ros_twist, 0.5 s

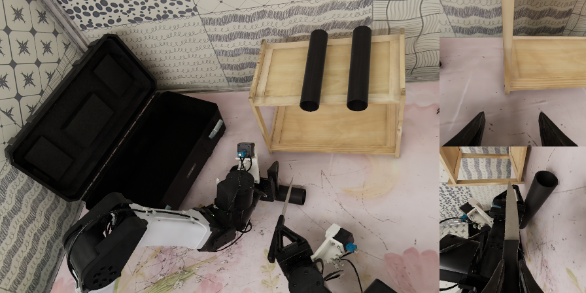R 276 -38 94, 83 53 -19, -17 -9 -98, 18. L 457 37 51, 91 -12 -39, -11 -99 5, 61. Camera 0 -205 866, 50 36 -79, 19 -93 -30

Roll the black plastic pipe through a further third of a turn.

right_twist: {linear: {x: 0.021, y: -0.002, z: -0.001}, angular: {x: 0.00, y: -0.01, z: -0.01}}
right_gripper: {position: 0.000}
left_twist: {linear: {x: 0.024, y: -0.005, z: 0.009}, angular: {x: -0.01, y: -0.05, z: 0.00}}
left_gripper: {position: 0.060}
